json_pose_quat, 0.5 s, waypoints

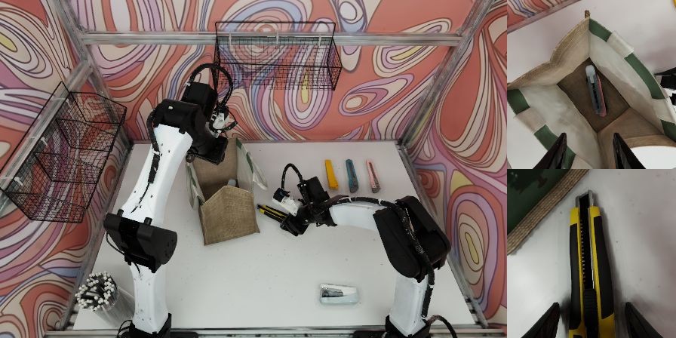R 370 -59 17, 30 45 -84, 82 -57 0, 63. L 418 165 292, 38 -15 -91, -40 -92 -2, 43. Camera -117 60 888, 63 0 -77, 0 -100 0
{"right": {"position": [0.370, -0.059, 0.017], "rotation": [0.134, -0.849, -0.446, -0.250], "gripper": 0.063}, "left": {"position": [0.418, 0.165, 0.292], "rotation": [0.035, 0.957, -0.199, 0.208], "gripper": 0.043}}

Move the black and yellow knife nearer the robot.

{"right": {"position": [0.370, -0.059, 0.016], "rotation": [0.134, -0.850, -0.445, -0.249], "gripper": 0.000}, "left": {"position": [0.418, 0.166, 0.291], "rotation": [0.035, 0.957, -0.199, 0.207], "gripper": 0.044}}
